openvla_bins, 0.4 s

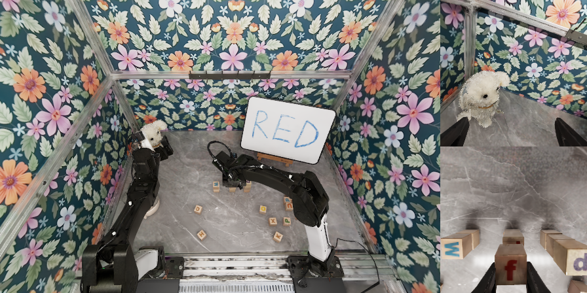R 61 166 910, 1 35 94, 100 -1 0, 29. L -270 -17 804, -15 -67 73, 94 -32 -10, 93. Camera 907, 0 -64 -77

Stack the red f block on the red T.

128 131 131 128 128 128 45 128 128 128 128 128 128 255
